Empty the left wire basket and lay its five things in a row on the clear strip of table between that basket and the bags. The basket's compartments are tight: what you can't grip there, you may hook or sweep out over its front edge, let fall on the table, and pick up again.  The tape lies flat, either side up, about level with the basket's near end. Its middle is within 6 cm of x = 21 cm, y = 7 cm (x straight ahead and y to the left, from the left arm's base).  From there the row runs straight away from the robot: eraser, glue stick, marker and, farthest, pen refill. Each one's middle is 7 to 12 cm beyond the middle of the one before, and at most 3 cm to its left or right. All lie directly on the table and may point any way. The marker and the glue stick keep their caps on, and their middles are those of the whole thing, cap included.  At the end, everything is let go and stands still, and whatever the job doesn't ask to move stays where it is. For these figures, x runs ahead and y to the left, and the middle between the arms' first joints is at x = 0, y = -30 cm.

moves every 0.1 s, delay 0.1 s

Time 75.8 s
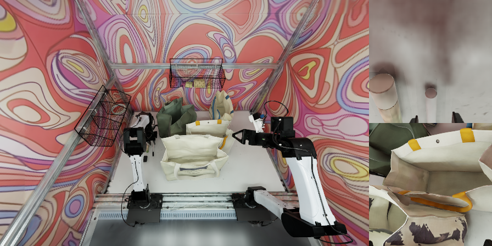C551 R568639342444561556582551526093 L439718374504596473598501518025

hold
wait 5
L499508500
L498516499
L499521498
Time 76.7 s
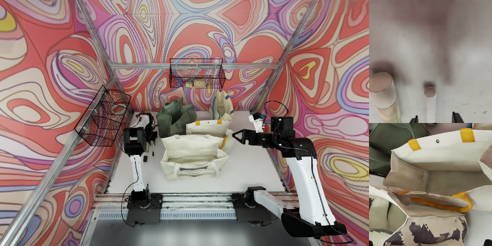C551 R568639342444561556582551526093 L439718374505596472598501518025

L499524497
L499518499
L499512501
L499506501
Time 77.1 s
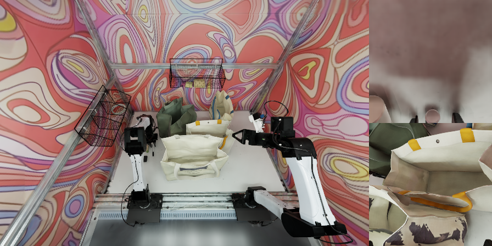C551 R568639342444561556582551526093 L439724373505596471598501518025

L499505501
L499505501
L499505501
L499505501
L500505501
L500505501501500500475
